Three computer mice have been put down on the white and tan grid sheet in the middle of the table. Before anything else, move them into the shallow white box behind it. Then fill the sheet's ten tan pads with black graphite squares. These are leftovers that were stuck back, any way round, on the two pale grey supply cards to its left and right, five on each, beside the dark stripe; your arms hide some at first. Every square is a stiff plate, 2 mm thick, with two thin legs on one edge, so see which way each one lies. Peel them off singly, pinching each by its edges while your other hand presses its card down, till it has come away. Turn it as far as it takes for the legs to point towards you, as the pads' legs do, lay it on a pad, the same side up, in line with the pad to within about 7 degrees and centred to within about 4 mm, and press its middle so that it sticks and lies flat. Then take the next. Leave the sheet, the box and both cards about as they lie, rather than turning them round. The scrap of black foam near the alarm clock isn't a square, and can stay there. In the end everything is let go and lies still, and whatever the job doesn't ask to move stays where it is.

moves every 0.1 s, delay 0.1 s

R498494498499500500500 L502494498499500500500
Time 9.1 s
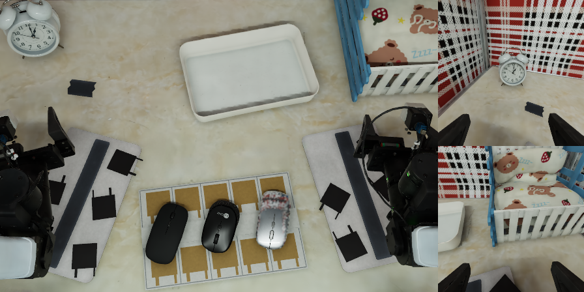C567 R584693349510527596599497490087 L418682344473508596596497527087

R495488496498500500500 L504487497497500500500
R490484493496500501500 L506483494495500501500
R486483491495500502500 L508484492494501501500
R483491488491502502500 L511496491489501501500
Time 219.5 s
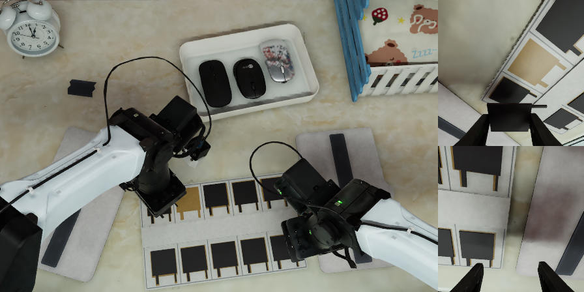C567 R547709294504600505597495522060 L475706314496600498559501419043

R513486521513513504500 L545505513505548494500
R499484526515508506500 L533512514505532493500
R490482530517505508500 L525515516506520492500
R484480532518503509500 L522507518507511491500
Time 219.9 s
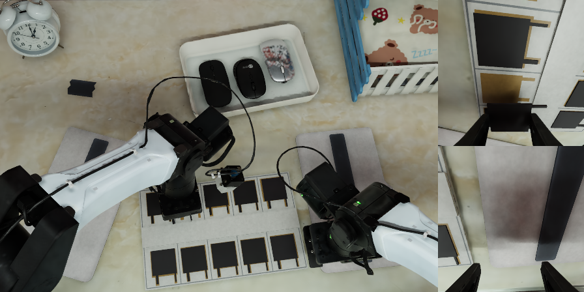C567 R557710290511599499599489512064 L483710313494600497520498402043

R482480532518503510500 L519502517507506491500
R482480533518503510500 L518497516506504492500
R482480533518502510500 L517496515506503492500
R482482531517502510500 L516496514506502493500
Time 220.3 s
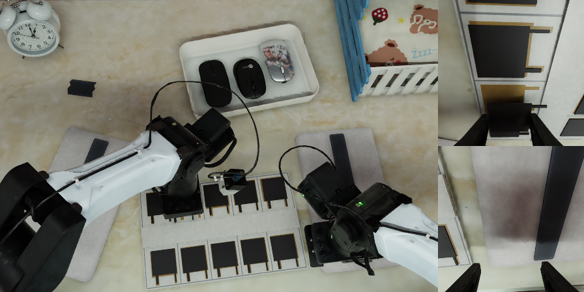C567 R557709291511599502599489510064 L484712314495600498515499401043

R484486527514501508500 L516496514506502493500
R487490522510501506500 L514496512505502493500
R491494515506500504500 L512496509503501494500
R494497509504500503500 L509496506502501496500
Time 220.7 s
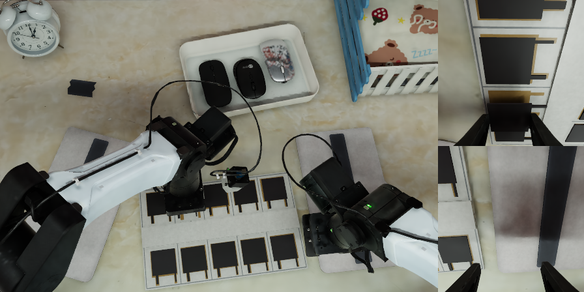C567 R554706296505599512599494508064 L486712316498600502513502401043

R497499504 L506496503501500497500
L504496502
L503497501
R501501498 L502497501
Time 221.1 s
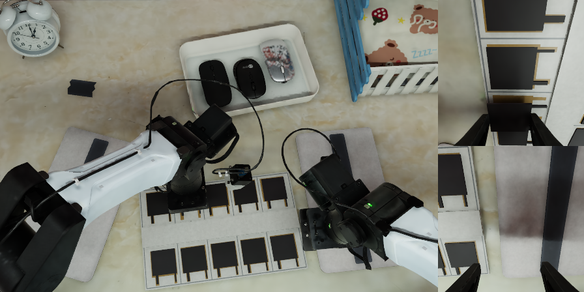C567 R552705299503599515600496508064 L488712317501600503513503401043

R501501498 L501498501
R501501498
R501501498
R501501498
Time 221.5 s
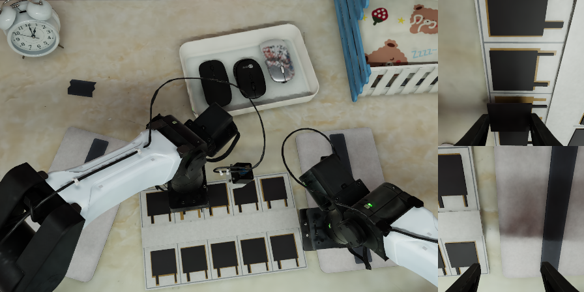C567 R552705298503599515600496508064 L488712318502600503513503401043

R501501498
R501501498
R501502498
R501502498
R501502498
R501502498
R501501498
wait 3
L498502499499500501500
L496505498498499502500
L496508497498499502500
L496511497497500503500
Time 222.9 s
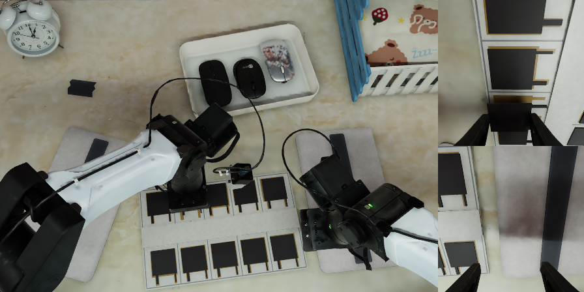C567 R552706298503599515600496508064 L488712317501600503513503401044

L496513496497500503500
L496514496497500503500
L497511497498500503500
L497509497
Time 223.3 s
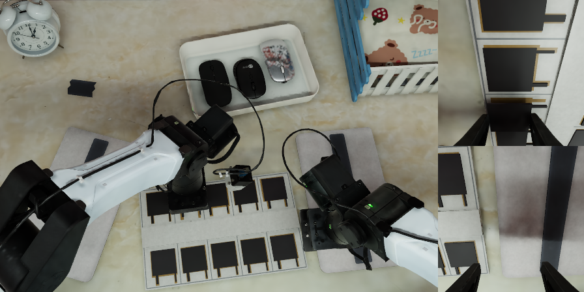C567 R552705298503599515600496508064 L488713317500600501513501401044

L497508498
L497507498
L497507498
L497507498
L497506499
L498504499
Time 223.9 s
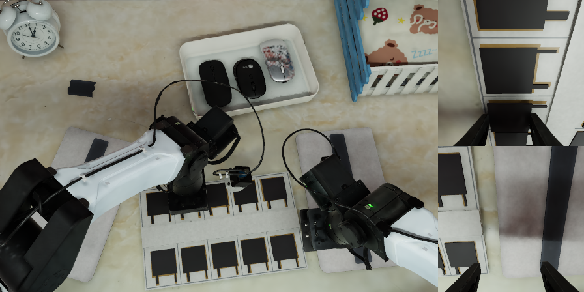C567 R552705298503599515600496508064 L487714317499600500513500401044

L498502499
L498501500
hold
hold
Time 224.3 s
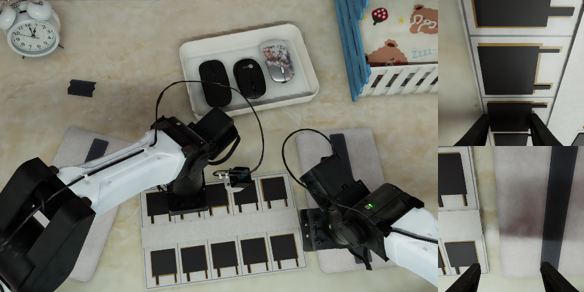C567 R552705298503599515600496508064 L487715317498600500513500401044

L499501499499500500514
L500501500500500500509
hold
hold
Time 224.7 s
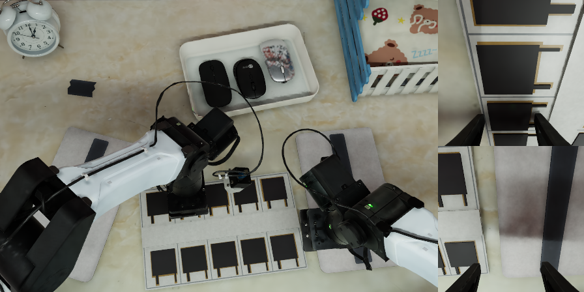C567 R552705298503599515600496508064 L487715316498600500513500401053

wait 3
L503488503503500497500
L505476505506500494500
L506471506507500493500
L507465508508500492500
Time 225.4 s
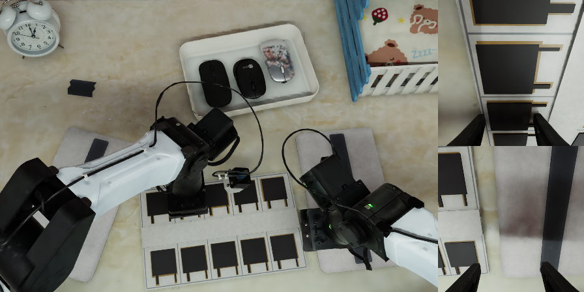C567 R552705298503599515600496508064 L487714316498600501513501401052

L507472507507500493500
L505480504505500495500
L503492502502500498460
L501500501500500500460
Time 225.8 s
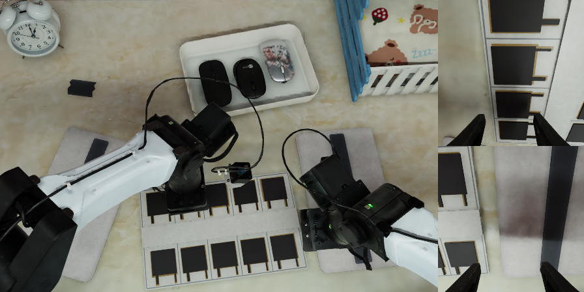C567 R552705298503599515600496508064 L488710317502600505513504401043

L501503500499500500468
L500506499498500501488
L499509499497500502500
L499510498497500502500
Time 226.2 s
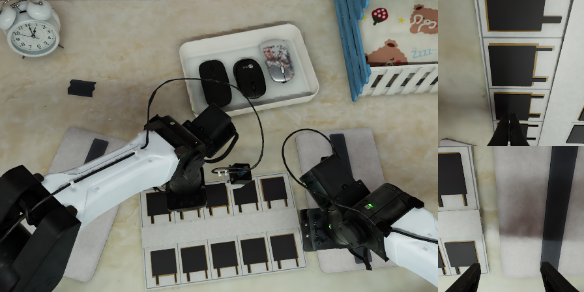C567 R552705298503599515600496508064 L487712317500600503513503401000

L500510498497500502500
L500511498
L500511499498500501500
L500512499
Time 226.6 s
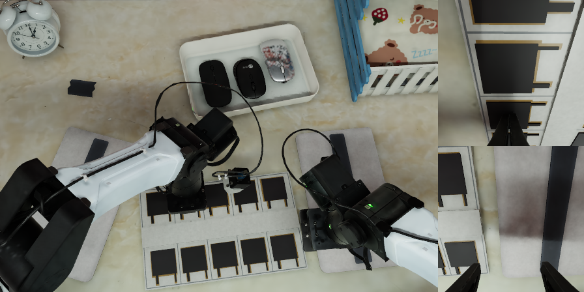C567 R552705298503599515600496508064 L487715316498600500513500401000

L500512499
L500513499498500501500
L499513498
L499513498
L502499500500500499500
L504485503503500497500
L507472506506500494500
L509460509509500491500
L508451508509500491514
L506448506507500493505
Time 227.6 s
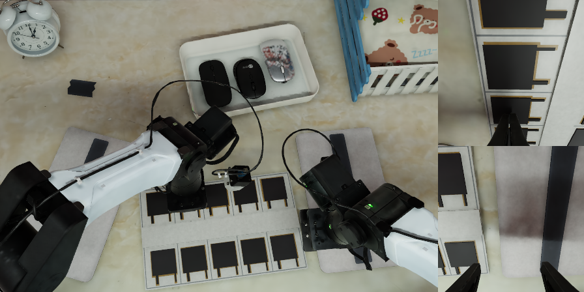C567 R552705298503599515600496508064 L487711317501600503513503401002

L502449501504500495514
L499450497503500497510
L494455491502500498534
L491460488502500498525
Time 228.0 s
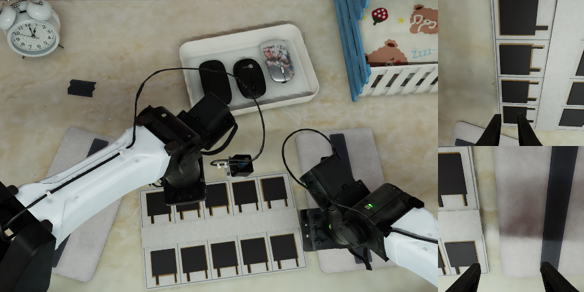C567 R552705298503599515600496508064 L488700318504600507513506401023

L489467487501500498535
L489473487501500498523
L490479488501500498526
L491483488501500498515
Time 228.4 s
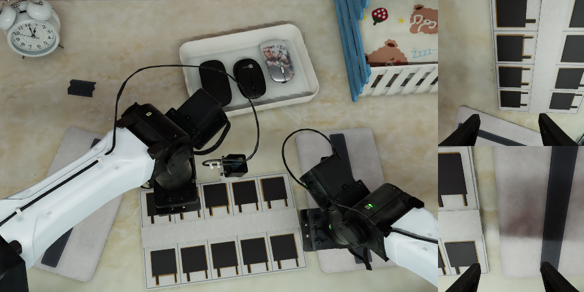C567 R552705298503599515600496508064 L485693314504600507513507401068

L493487490501500498515
L495489492501500498508
L497490494
L499490496
